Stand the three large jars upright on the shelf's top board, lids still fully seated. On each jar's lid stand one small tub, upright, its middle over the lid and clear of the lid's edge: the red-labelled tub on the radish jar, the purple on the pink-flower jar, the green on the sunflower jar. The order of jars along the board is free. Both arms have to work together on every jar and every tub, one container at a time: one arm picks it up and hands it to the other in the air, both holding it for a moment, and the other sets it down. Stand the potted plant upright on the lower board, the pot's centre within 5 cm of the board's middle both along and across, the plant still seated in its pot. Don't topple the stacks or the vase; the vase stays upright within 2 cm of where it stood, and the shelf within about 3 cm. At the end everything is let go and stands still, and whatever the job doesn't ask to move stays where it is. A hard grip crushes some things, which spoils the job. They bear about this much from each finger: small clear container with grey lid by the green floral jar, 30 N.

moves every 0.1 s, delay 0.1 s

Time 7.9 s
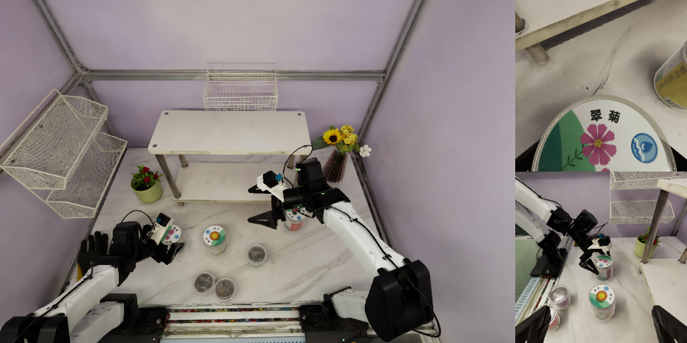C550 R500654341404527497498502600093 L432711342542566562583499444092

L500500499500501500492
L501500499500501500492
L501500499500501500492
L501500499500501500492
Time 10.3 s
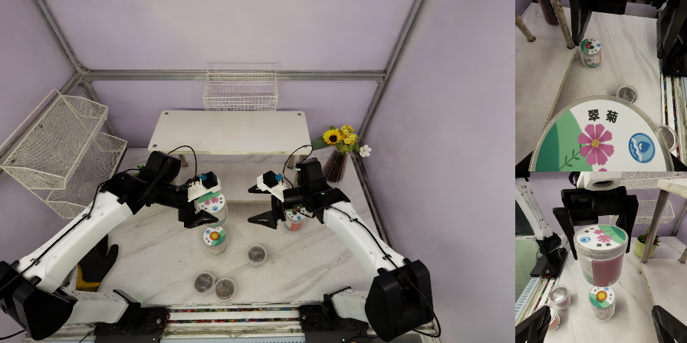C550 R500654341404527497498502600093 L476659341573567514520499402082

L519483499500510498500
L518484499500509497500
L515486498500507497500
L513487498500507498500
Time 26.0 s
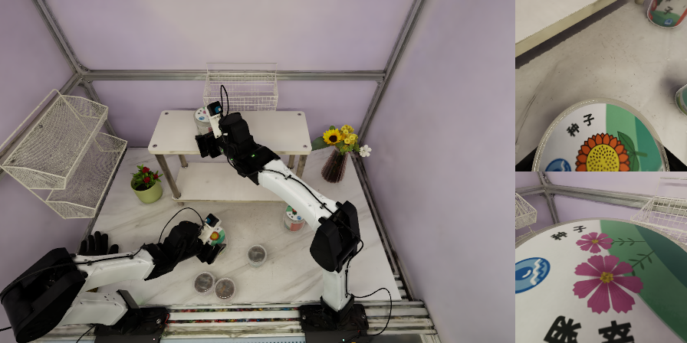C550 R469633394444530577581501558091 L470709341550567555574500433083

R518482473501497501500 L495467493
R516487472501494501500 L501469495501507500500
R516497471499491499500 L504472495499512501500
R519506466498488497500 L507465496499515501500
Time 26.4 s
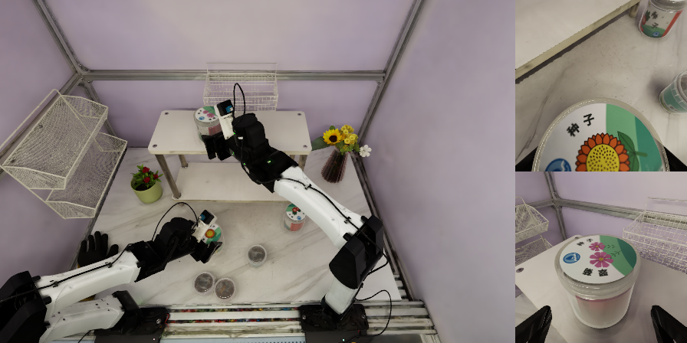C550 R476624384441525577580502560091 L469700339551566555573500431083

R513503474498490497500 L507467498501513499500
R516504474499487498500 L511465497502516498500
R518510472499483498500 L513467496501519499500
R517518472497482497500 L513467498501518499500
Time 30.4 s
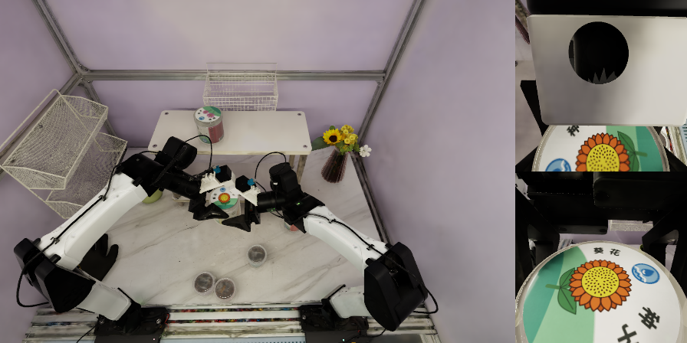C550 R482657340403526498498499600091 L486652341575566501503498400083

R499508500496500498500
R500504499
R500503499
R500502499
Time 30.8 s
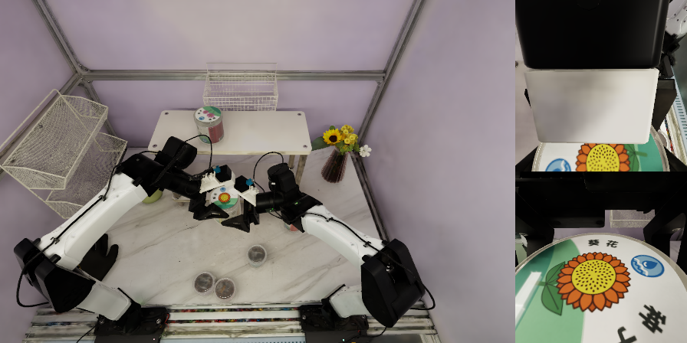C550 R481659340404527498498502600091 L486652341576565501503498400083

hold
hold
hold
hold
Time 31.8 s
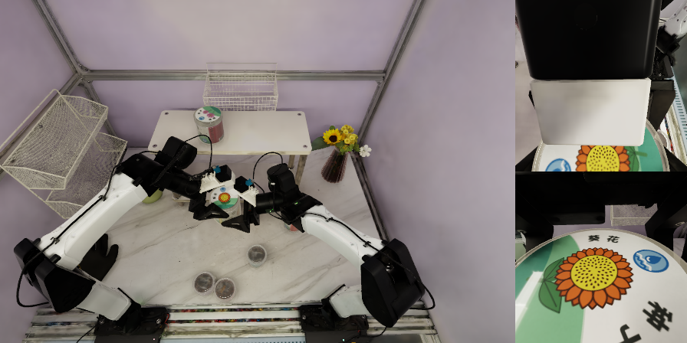C550 R482659340404528497498503600089 L486652341576565501503498400083

R500499500501500501492
R500499500501500501492
R500499500501500501492
R500499500501500501495
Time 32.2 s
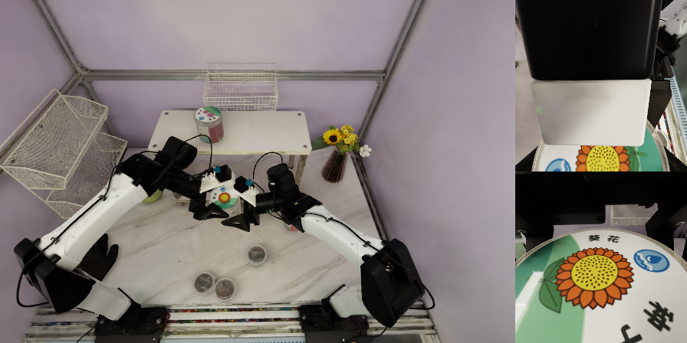C550 R482659340404528497498503600083 L486652341576566501503498400083

R500498500501500501495
R500499500501500500506
hold
hold
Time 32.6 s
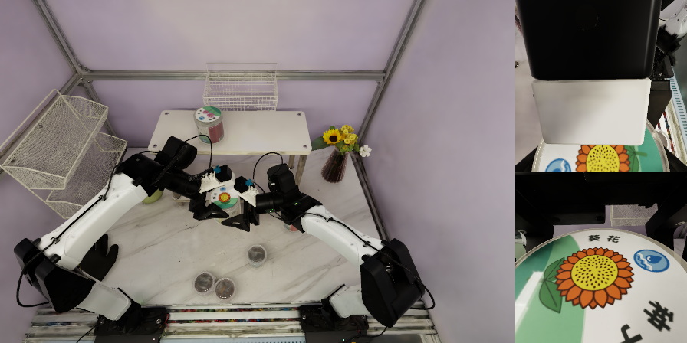C550 R481659340404527497498503600083 L486652341576566501503499400083

hold
R501499500 L498501500500500500514
R502498500 L497500500500500500510
R509496501 L483498499500500500507
R516494501 L468496498
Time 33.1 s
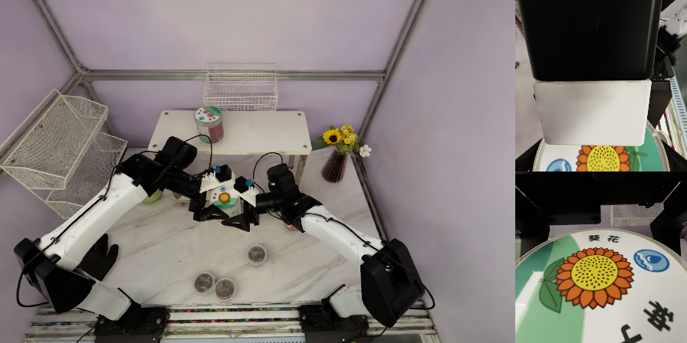C550 R482660340404527497498503600083 L486652341576565502503499400091

R520492499 L459494496
R524478504501506501500 L464496490499495501500
R525465507501511502500 L475498482499491500500
R519467506501510502500 L486501480499492500500
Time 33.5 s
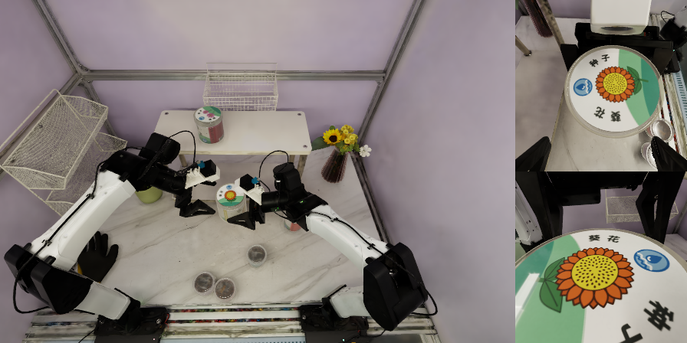C550 R487659342404529501502503600083 L475651344575566507509500400091

R517463513500516501500 L499510485498486501500
R515461519499521501500 L512516492498481502500
R513468517499518500500 L512518496497483503500
R515462519500521501500 L514516502499479502500
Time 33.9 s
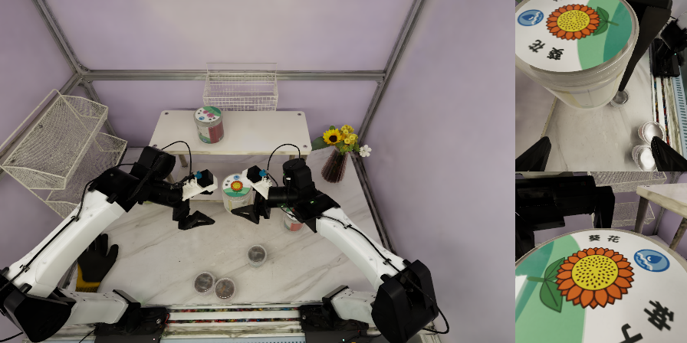C550 R491649346405528517518502598083 L478654335573567513519498402091

R516460522499523501500 L516515506500475501500
R514467518499519501500 L512515504500479501500
R515462519500521501500 L514516506501477500500
R517460520500524501500 L515517511502474499500
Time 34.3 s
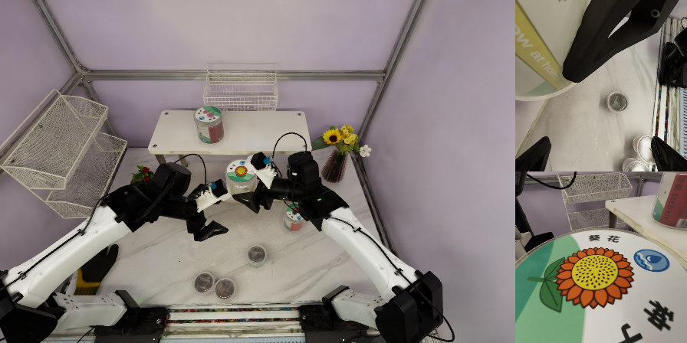C550 R494642351410528532534502594083 L483658335570568523533498405091

R515466517500520501500 L511515508502478499500
R516462516501521501500 L515518510502477498500
R517461518500523501500 L517520514503474498500
R515466514500519501500 L515519513503478498500
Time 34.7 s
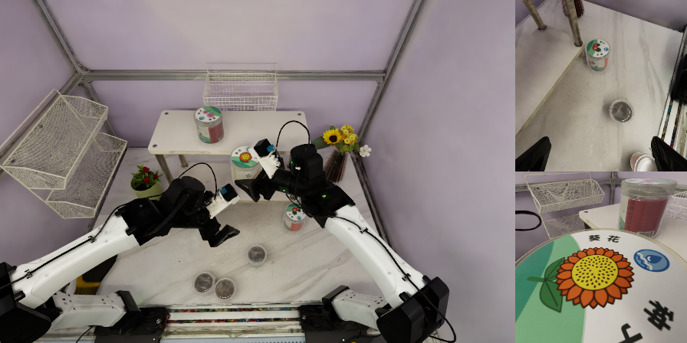C550 R497634357418529549551501586083 L489663334565568535548499412091

R515465516501520502500 L519525515502480499500
R515472519499521501500 L520527520502480499500
R514474519498520501500 L521527519503481499500
R513473523499521501500 L525530517502484499500
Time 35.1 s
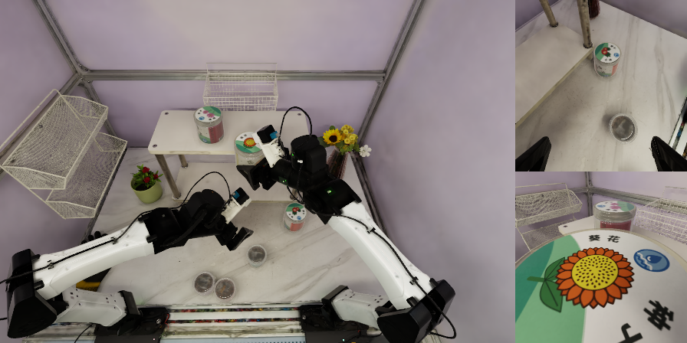C550 R500624361427529562565501576083 L497670336559567545561499421091

R514475525500522501500 L525528519503485499500
R513478525500522501500 L525525520503486499500
R512484530500523501500 L527523521503488499500
R511487534501524501500 L530517522504489498500
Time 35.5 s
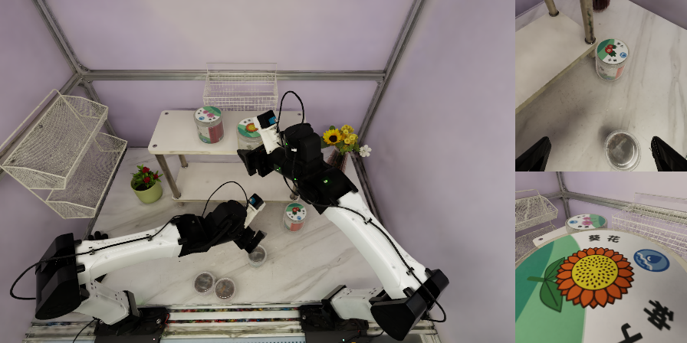C550 R501619368440530574578501563083 L506681340553569550569500427091

R509489534501522502500 L529510523504491496500
R508493538502522502500 L530511522504492497500
R507493542502523502500 L530514521504493498500
R506491541504522503500 L529514519503493498500
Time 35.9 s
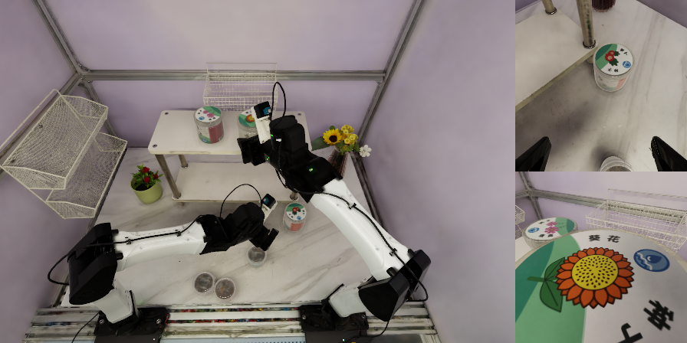C550 R501621381458533585590499544083 L517688346550568554573500432091

R504490542505522504500 L527516518503494499500
R505491542505522504500 L526516518503494499500
R505487542506522505500 L525515518503494499500
R506484530507517505500 L517510513503495500500
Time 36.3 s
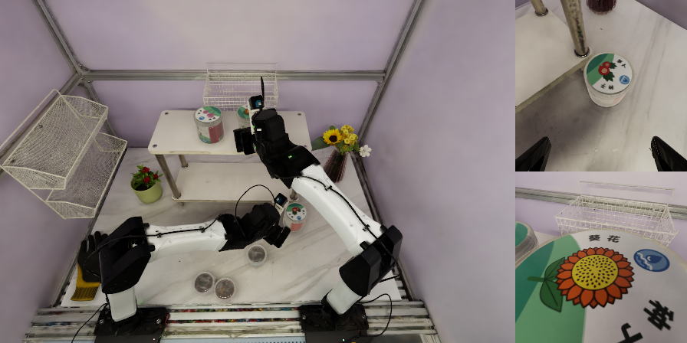C550 R500625392473535590595497530083 L525693350550567555575499434091

R506487523506513505500 L512509511502496501500
R506488519506509505500 L509507509502496501500
R504488520507508505500 L510508510502496501500
R503490520506507504500 L507511508502496502500
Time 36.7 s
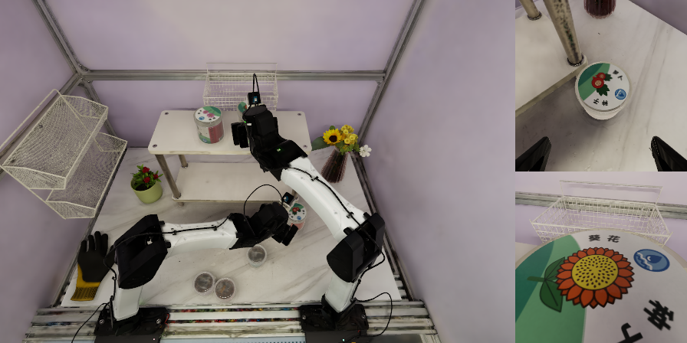C550 R500627399482534592598497520083 L530695353550566556576499435091

R503490518506506504500 L505511507501496502500
R504488516506505504500 L503509506501496502500
R506486514506505505500 L503507506502496501500
R507485514506506505500 L502508505502497502500
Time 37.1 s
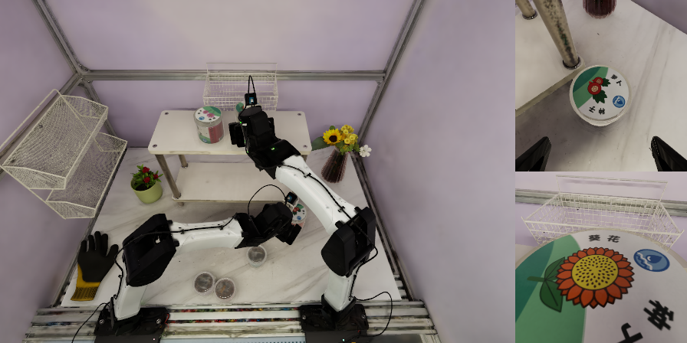C550 R498630403484534593598497519083 L533697354549566557576499436091

R507485515506506504500 L502509505502497502500
R507486515506506504500 L503509505501497502500
R508486513505505504500 L502507505502497502500
R509486510505505504500 L500506504502497502500
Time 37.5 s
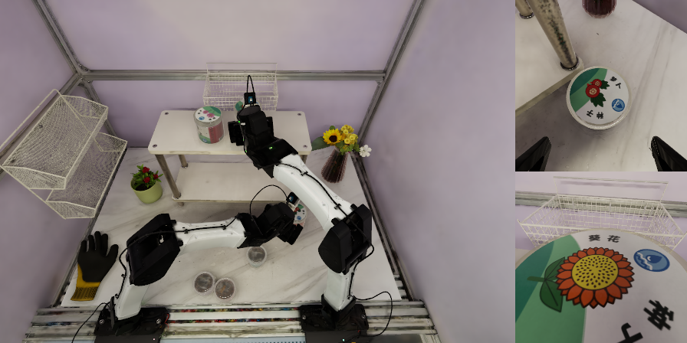C550 R498631405485533593598497517083 L534698355549566557577499436091

R509485509505505504500 L498506503502497502500
R508486507504504503500 L497506503501497502500
R508486507504504503500 L497506503501497502500
R508485507504504503500 L497506503501497502500
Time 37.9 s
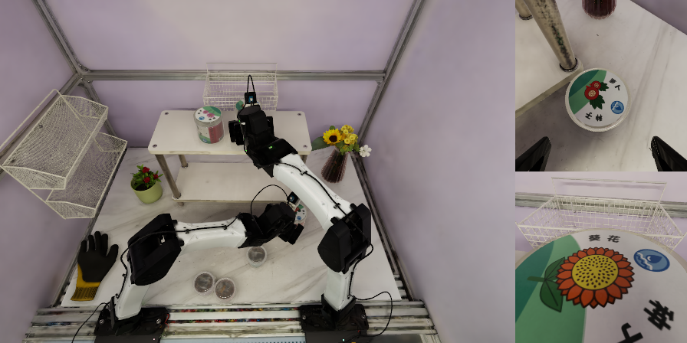C550 R498631406485532593599498516083 L535698355549566557577499436091

R507487506504504503500 L498505503501498502500
R505490504503503503500 L499503502
R502495502
hold
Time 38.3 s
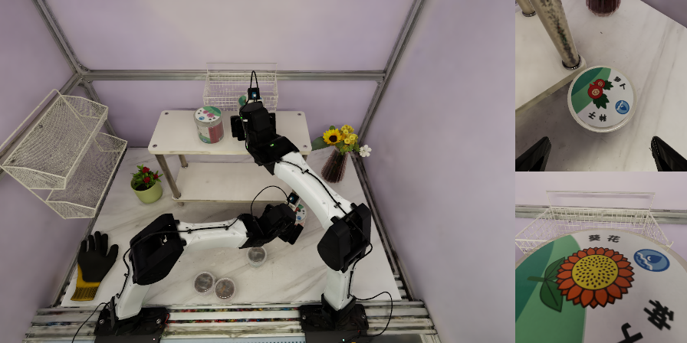C550 R500627407488529595599500513083 L534700356546566559578500438091

hold
hold
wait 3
R500504499 L508509507
R499508499 L515515513
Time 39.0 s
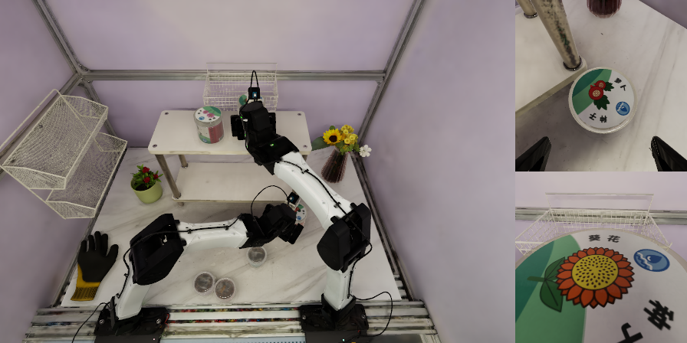C550 R500627407488528595599500513083 L534700356546566559578501438091

R499510499 L518519516499501500500
R500514499 L514521515
R500515498 L510517514
R501512498 L508512515
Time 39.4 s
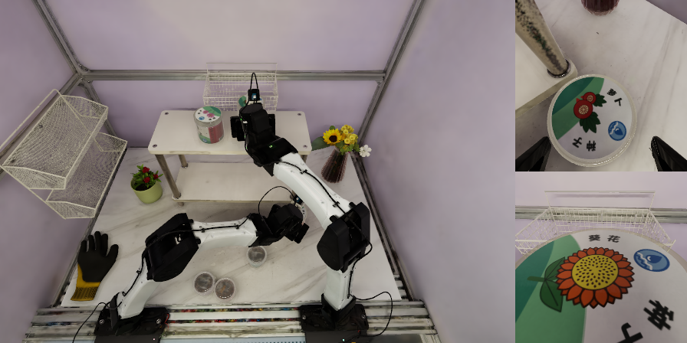C550 R500629408488528595599501513083 L540706359546567559578501438091

R501508497 L505507511
R501503496 L504507510
R502502496 L504507509
R502502496 L505507510
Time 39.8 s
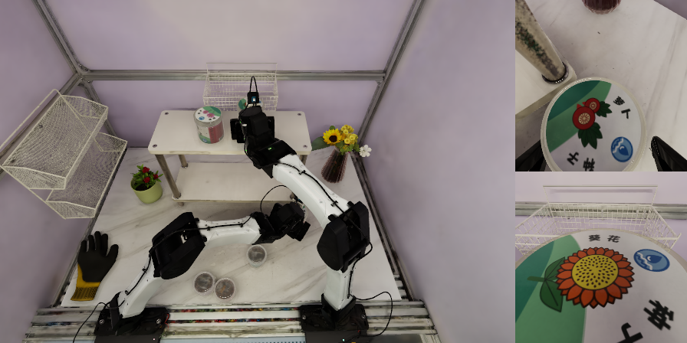C550 R499631408488528595599501512083 L542708362546567559579501438091

R502502495 L504508509
R502502495 L504508509500501500500
R502502495 L504507509
R502502495 L503504509
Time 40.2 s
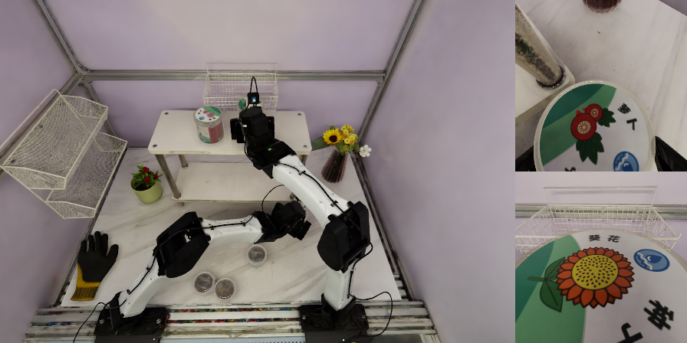C550 R499631408488527595599501512083 L543710364546567559579501438091

R502502496 L500504507
R501502497 L499503505
R501502497 L499503504
R500502498 L499503504
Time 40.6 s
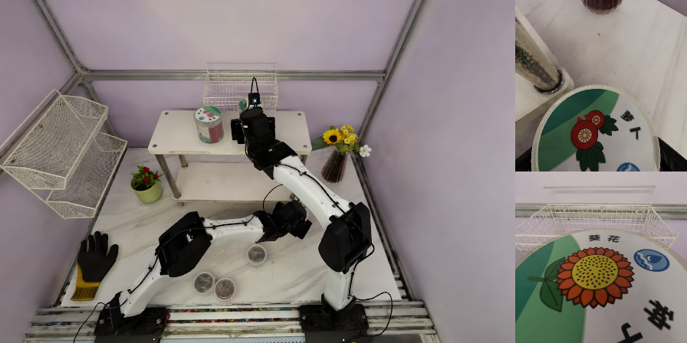C550 R500631408488527595599501512083 L544710365546566559579501438091

R500502498 L499503504
R500502499 L499503503
R500502500 L500501502
R499502500
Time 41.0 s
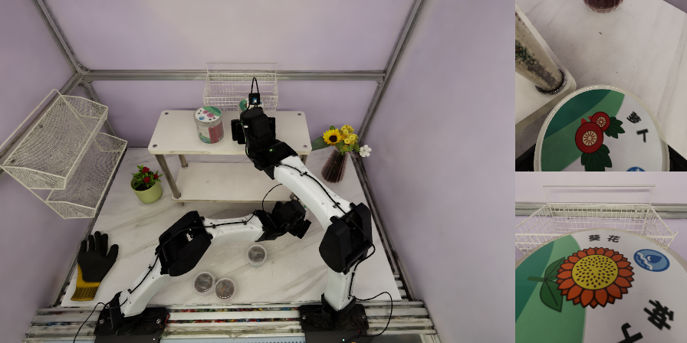C550 R500631407488528595599501512083 L543711366545567559579501438091

hold
R499502500
hold
hold
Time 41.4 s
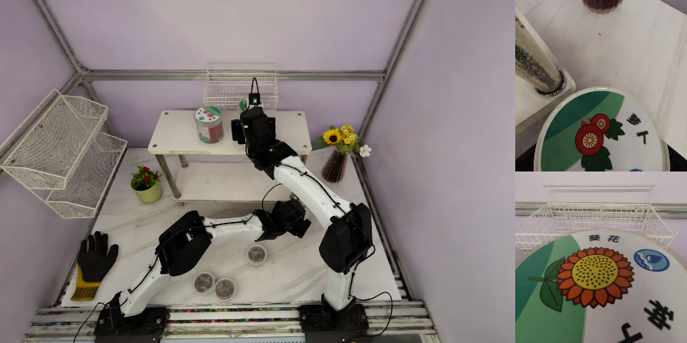C550 R500631407488528595599501512083 L543711366546567559578501438091

hold
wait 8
R500501500500500499514 L500501500500500500495
R500501500500500499510 L500501500500500500495
R500501500500500499507 L500501500500500500492
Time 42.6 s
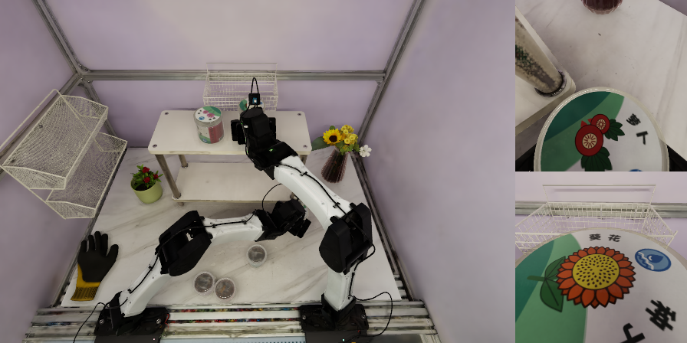C550 R500632407488529595599500512088 L543711366546566559578501438089

L500501500500500500492
R500498501 L500501500500500500492
R500498501 L500501500500500500492
R500498501 L500501500500500500495
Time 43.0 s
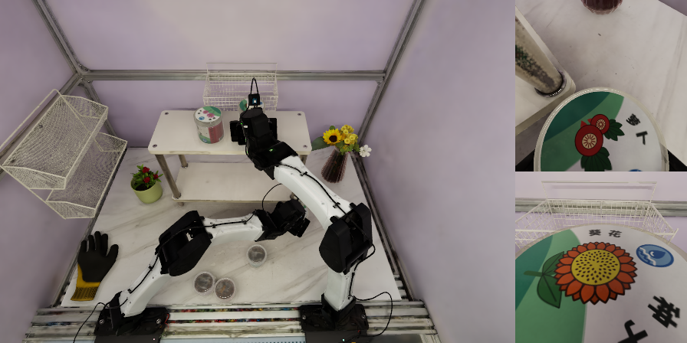C550 R500632407488529595599500513091 L544711366546566559578501438082

R499498501 L500501500500500500495
R501494487501498501500 L495489495500500500506
R502489473501496501500 L490477490500501500500
R505483460501495501500 L486465486
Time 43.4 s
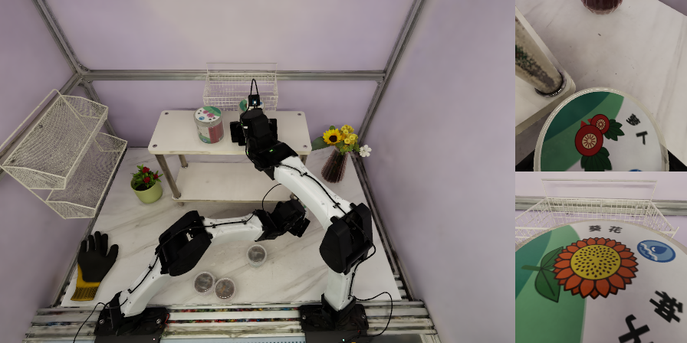C550 R501633406488530595599499513091 L543711366546566559578501438082

R502480466502495501500 L485464488
R500481464502492501500 L482456487501505499500
R500487463500488500500 L479448486502508497500
R499493458498485500500 L474444485502511497500
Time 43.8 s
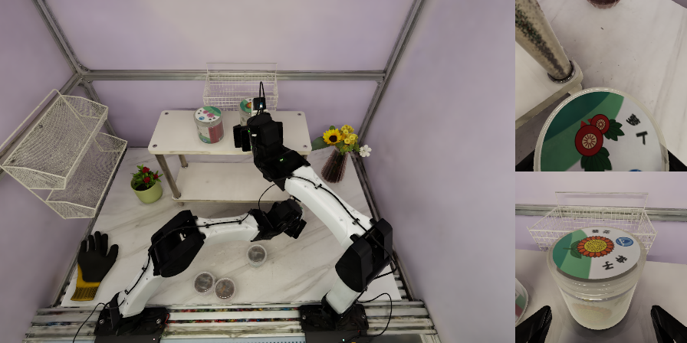C550 R503627395483527595599500517091 L538708362545569556577502436082

R497491466499487500500 L483445490503509495500
R500488465499486500500 L481446493503511494500
R503490464497485499500 L475451492502513495500
R507493459495483498500 L468454488502515497500
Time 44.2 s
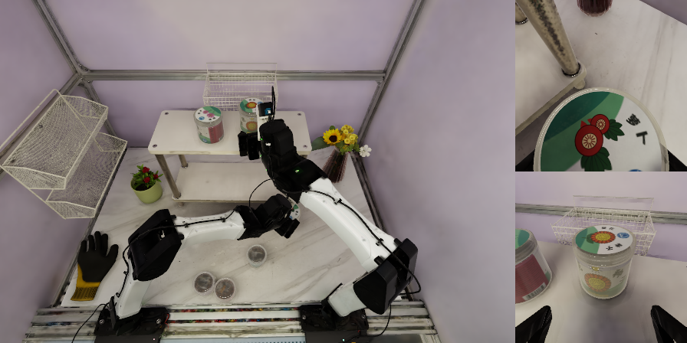C550 R506622383471527592595500530091 L531698358552569550569501428082

R505494469496486498500 L478456492502512496500
R511494478496486498500 L479452490503514495500
R517498486496485498500 L476453486502516495500
R521498488495483497500 L468455483502518497500
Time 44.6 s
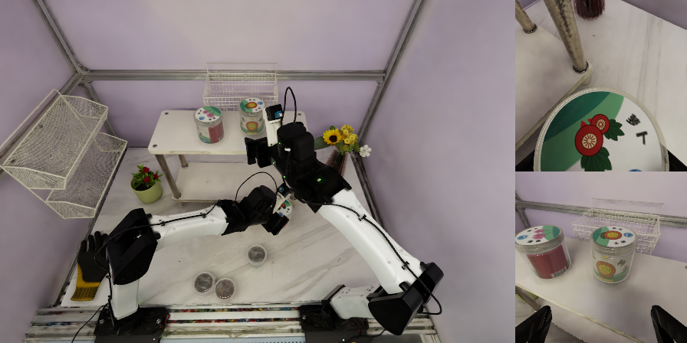C550 R509618375461527588591501540091 L524691357557569546562501422082

R516494486498480499500 L465451483502518497500
R507492484500477501500 L466449482502519496500
R500491485502475502500 L467453479501520497500
R495498484502474503500 L466457476501521498500
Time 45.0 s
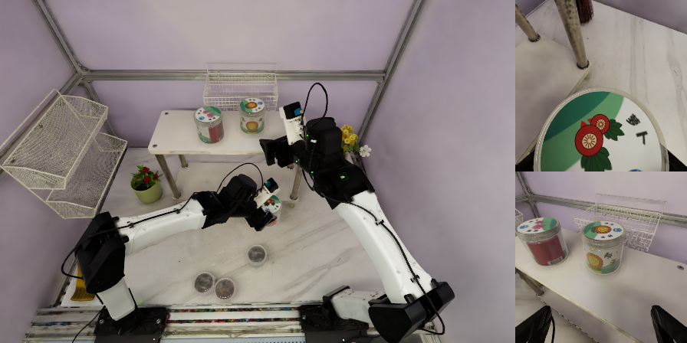C550 R518617374451529582586501551091 L514680355564568537550500414082

R492505482501474502500 L464460474500521498500
R489508481501475502500 L464461473500521498500
R487509479502475503500 L464459473500521497500
R487510477503475503500 L465456473501522497500
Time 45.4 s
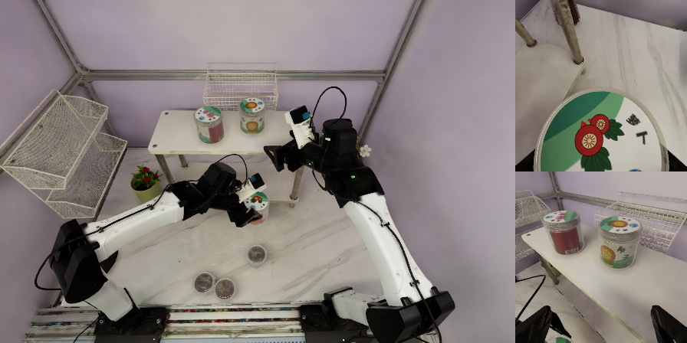C550 R519619370435529570574502567091 L504672351568568526536499407082

R487512476503476503500 L467453473501522496500
R486513475503476502500 L467448472502523495500
R486515474503476502500 L465448469502523495500
R486516473503476502500 L465451467501523495500
